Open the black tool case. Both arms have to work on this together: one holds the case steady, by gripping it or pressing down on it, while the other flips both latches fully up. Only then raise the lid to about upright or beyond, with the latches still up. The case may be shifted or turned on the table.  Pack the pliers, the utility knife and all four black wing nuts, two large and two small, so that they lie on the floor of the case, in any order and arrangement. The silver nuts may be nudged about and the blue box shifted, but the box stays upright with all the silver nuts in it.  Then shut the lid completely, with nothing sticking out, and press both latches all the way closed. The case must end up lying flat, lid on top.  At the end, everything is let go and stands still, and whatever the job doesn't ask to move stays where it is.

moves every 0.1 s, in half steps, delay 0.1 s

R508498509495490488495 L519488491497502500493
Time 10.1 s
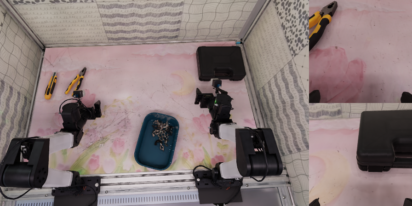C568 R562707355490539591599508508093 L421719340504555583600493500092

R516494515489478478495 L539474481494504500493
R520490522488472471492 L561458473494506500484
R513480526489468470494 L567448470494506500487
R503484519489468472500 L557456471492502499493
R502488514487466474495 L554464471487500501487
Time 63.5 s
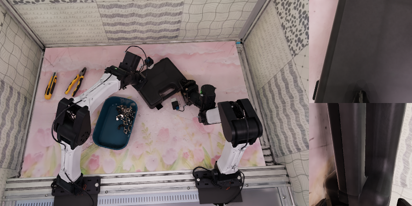C568 R532718364446539574479408533078 L485710366534586539572504430000

R502530496488504495495 L484574440468502515500
R503530495488504495490 L484574440468502515500
R503528495489504496490 L484574440468502515500
R503524495489502496490 L485576438468502515500
R502522496492502497490 L484574437468502515500
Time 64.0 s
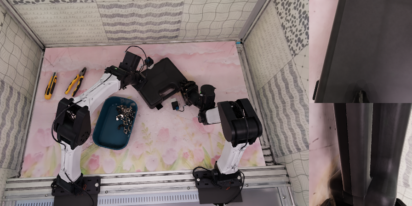C568 R532719363447541574479409535069 L485710366534586539572504430000

R503522495490502495495 L483574438468502515500
R503522495490502495495 L483576438468502515500
R505524490482502492495 L484576437468502515500
R509524486475502487505 L485574438468502515500
R510518484469502480500 L483574438468502515500
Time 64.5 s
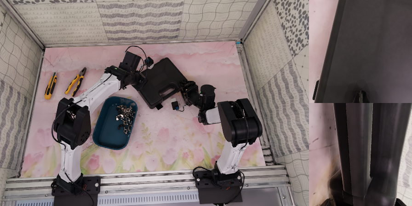C568 R532718364447541574478409535069 L485710366534586539572504431000

R511518479459502475500 L484576437468502515500
R513522472454502472500 L486578435467504514500
R518530466451504469500 L486580433465504515500
R518538460451504469500 L487584428462504515500
R517536459454504472500 L487582431464504516500
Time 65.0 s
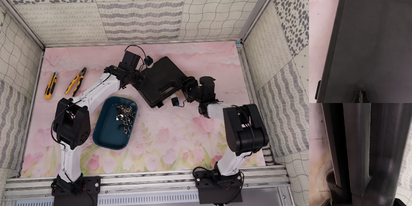C568 R533716364453557567469418547068 L485710366534585540572504431000

R511518467463502479500 L484576437468502515500
R511520467467500481505 L484574437468502515500
R511520467471500483500 L484576437468502515500
R509518468473500484505 L484576437468502515500
R510516469475500484500 L484576437468502515500
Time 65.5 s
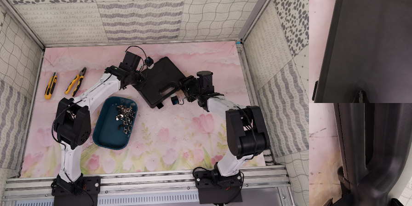C568 R533716363459570558463429559063 L485710366534585539572504430000

R510514469477500486505 L483576435468502515500
R509512468478500487500 L483576435466502516500
R508510466479500489500 L483576435465504515500
R506514465481500490500 L483578435465504515500
R508516464481500490500 L484578434465504515500
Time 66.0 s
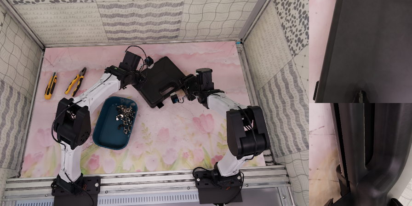C568 R533715364460572557461431561063 L485710366534585540572504431000

R508520466481500490500 L484578434465502515500
R506522465481500490500 L484578434465502515500
R508524466485500492500 L484578434465504515500
R506526468488500495500 L484578434465504515500
R505520472497500500514 L484578434465504515500
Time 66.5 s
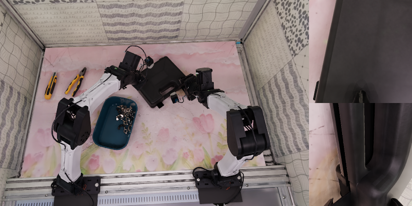C568 R533715364460572557461431561063 L485710366534585540572504431000

R503514476505500506500 L484578434465502515500
R501500486518498511507 L489546445472502511500
R496488496525496516500 L494520451478504509500
R495486494518496514500 L496490456483504505500
R493486493511494509500 L497462460490504501500
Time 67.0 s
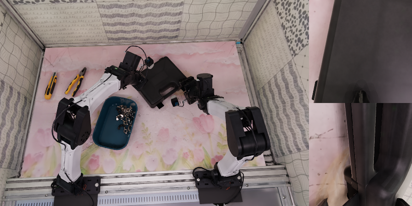C568 R534718362458566562464425555075 L485710365533586538572503430000

R495484494505496506500 L499434469496504496500
R496484496504496504500 L480422456
R496484496504496504500 L468414451
R496484496504496504500 L460406455506502495500
R497486497504496504500 L466398471512502492500
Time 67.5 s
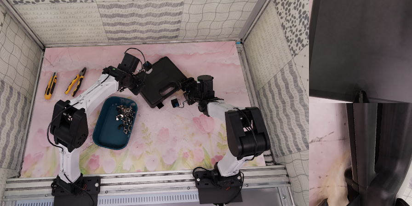C568 R533718361457565562465424555075 L482709356531590529570499429000

R497484500 L478408490516500491500
R500484503 L479420492516500491500
R500486506 L482432492515500492500
R502490506 L482432492515500492500
R502496506 L486426499516500491500
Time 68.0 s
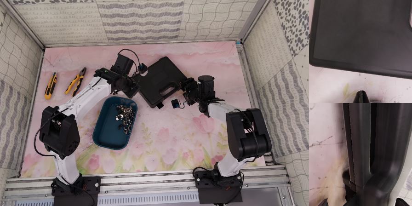C568 R533716360454564562466423554075 L476705350531591528570498429000

R501498504 L487424501518500490500
R501498504 L487426501518500490500
R501498504 L486428499516500491500
R501498504 L489428502516500491500
R501498504 L494430505516500491500
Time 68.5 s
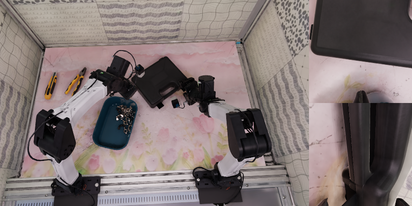C568 R533716360454564562466423554075 L474703349531591529570499429000

R500498503 L497434505516500491500
L498438507516500491500
L499440508515500490500
L501438510516500491500
L501436513516500491500
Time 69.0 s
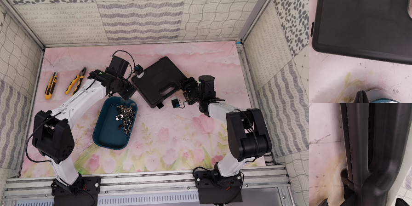C568 R533716361454563563466422553075 L473702348531590529570498429000

L502440511516500491500
L502456511512500492500
L504474510509500495500
L505492509
L504498507
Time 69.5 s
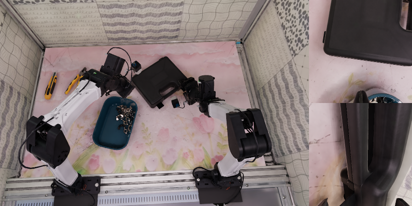C568 R533716361455563563466422553075 L473695349535587534570500429000

L502498506
L503500503
hold
hold
hold
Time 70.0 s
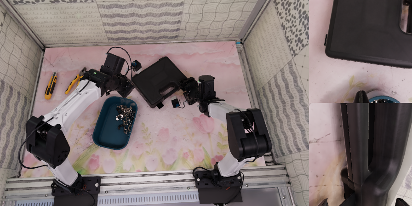C568 R533716361455563563466423553075 L473694349535587535570501429000

hold
R482498486493498495500
R466496471485494489500
R453494459478494484495
R445490453474492483495
R453498456465498475490
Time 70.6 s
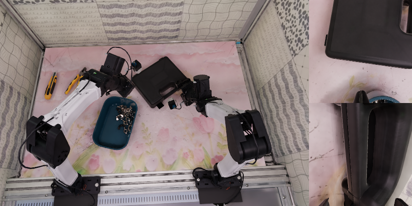C568 R526714357456569558459427555070 L473694349535587535570501429000

R463510458455502470490
R475526463452506467490
R487552461448508466490
R507588457448508468490
R517600456454508472494
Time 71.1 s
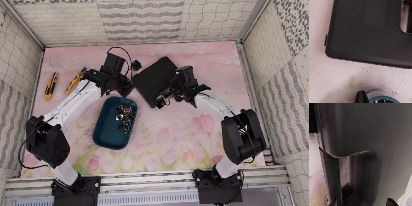C568 R517712356466583544448445565051 L473694349535587535570501429000

R521580463463506479500
R500500500500500500500
R500500500500500500500
R503502495
R501502492
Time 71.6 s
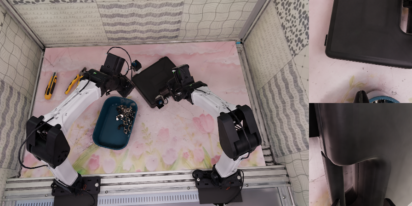C568 R517712357468584544448445566049 L473694349535587535570501429000

R502504490
R504504489
R505504490
R508504482493500498500
R510502475489502496500
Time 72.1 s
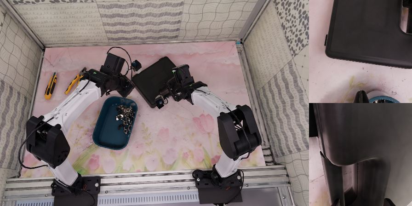C568 R517712357468584544448445566049 L473694349535587535570501429000

R512502468485502495495
R514502464482502495495
R515500463481504493500
R514498464481504493500
R509494474485504495500
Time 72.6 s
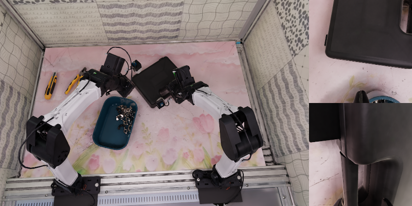C568 R519713352471588538447452570044 L473694349535587535570501429000

R504492483490504498500
R501496492494504500500
R499502496
R497514497
R497528497
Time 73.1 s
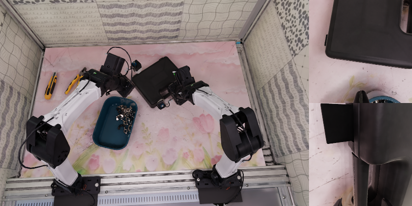C568 R520713351472589535447455572044 L473694349535587536570501429000

R497542497
R498556494
R496558496493502498500
R497560497493502498500
R498548494493502498500
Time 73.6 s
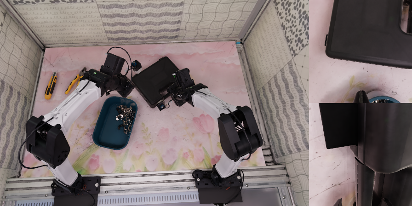C568 R519718351471588537448453571044 L473694349535587536570501429000

R499536493493502498500
R505530482492502497500
R510530469490504498500
R515532457489506496500
R520526450488506495500
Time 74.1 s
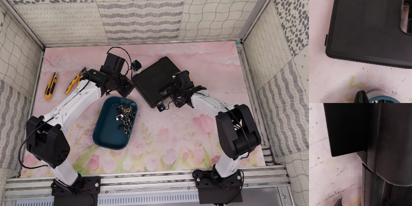C568 R519720351471588538448452571044 L473694349535587536570501429000

R525526441483506493500
R528528435479506492500
R530530431479508492500
R531532427478508490500
R528534432478506490500
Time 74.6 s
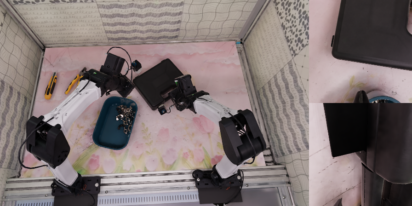C568 R521719347471587540451451571044 L473694349535587536570501429000

R526536439478506490500
R523536450478504490500
R520536453478504490500
R518534457478502490500
R515530463481504490500
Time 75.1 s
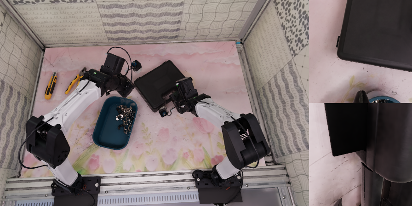C568 R522719344471587540452450572044 L473694349535587536570501429000

R512528468482502492500
R510524475486502493500
R508518479488502495500
R505512485488502495500
R505492482488502495500
R505470482488502495500
R508454482489502496500
R511444482492502497500
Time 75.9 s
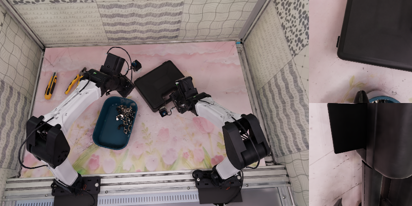C568 R523716343473588538451453574044 L473694349535587536570501429000

R516460488501502504506
R522482491511502509506
R526504490515500514511
R529514493517500517508
R521508506524498521512
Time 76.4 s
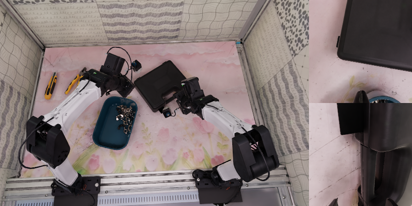C568 R527712341471585543454448572055 L473694349535587536570501429000

R513498515531496523509
R514494522531494523510
R514490528531492523506
R519488537529492520505
R519488539526492517500
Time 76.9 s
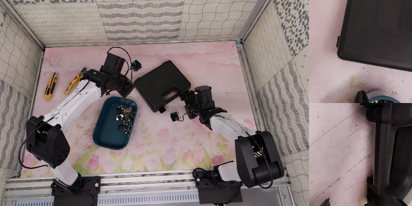C568 R535716342463574556462433564072 L473694349535587536570501429000

R511490533519492513500
R505502527514492509500
R503512519508492509500
R506518516504492507500
R506516513504494507500
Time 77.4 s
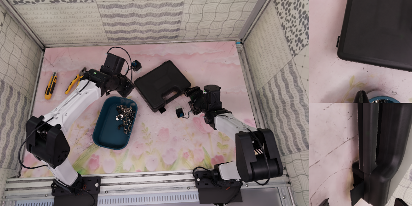C568 R539714348459566563465425556073 L473694349535587536570501429000

R501514510502494506500
R495512510501494504500
R492516509498494504500
R492516515496494504500
R492512515497496503500
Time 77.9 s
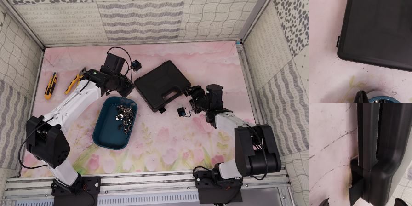C568 R540716350457564564466423554073 L473694349535587536570501429000

R492504515
R494502511
R494502511
R494502511
R494502508
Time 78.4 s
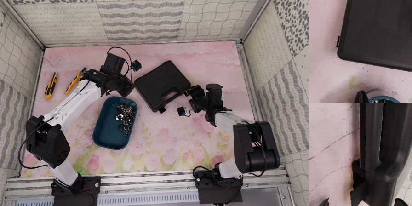C568 R540716351457564563466424554073 L473694349535587536570501429000

R496500504
hold
hold
hold
hold
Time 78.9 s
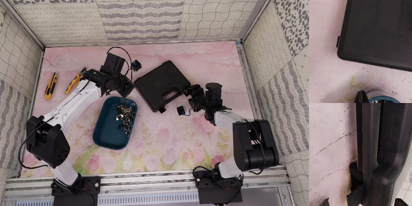C568 R539716352455564563466423554073 L473694349535587536570501429000

hold
L471506504500496500508
L444512509501492499508
L420518512504488496514
L411508514509488495511
L417488518516490491506
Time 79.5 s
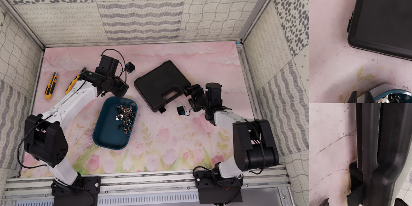C568 R539716352455564563466423554073 L461703350530589533576499435016

L455466518520496490500
R498490507508498506495 L455468518520496490511
R495478512516498512495 L448474519520496490511
R492470518523496517495 L432486517518494490507
R491478511519496515500 L445482516516496491500
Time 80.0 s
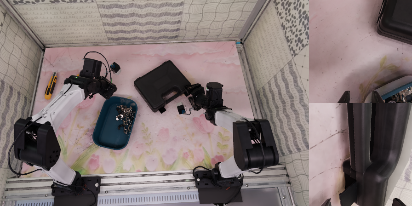C568 R539713355453558567468418548067 L447704352529587540581500441027

R490478504516496515491 L446478518517496493511
R490466506516498515492 L446476518520496493511
R487450512520496517495 L435482517519494491506
R484448515520496517500 L448478517517496493500
R481434514519496515495 L446478518519496494511
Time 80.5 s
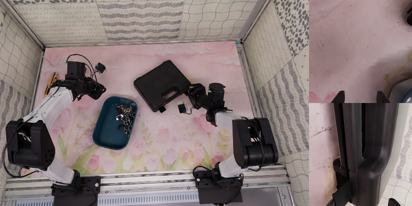C568 R539712356450552569472415544059 L432707354527585545586500449038

R479422513516496512495 L446480518519498494511
R481408514515496511500 L432488517517496493507
R482408516515496508500 L447484515516496494500
R478402520516496510495 L445486516517496495511
R475406520512496508495 L445494516514496495511
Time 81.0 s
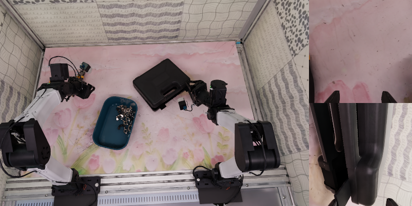C568 R539704358449549571474413542052 L419708356525582551589501455054

R470408521509496508500 L434500519516496494506
R474418515511498506500 L447500515512496495500
R474422515511498506500 L447508515512496495511
R474432513508498506500 L452510513509498495511
R474434515507500505500 L451510514510498494506
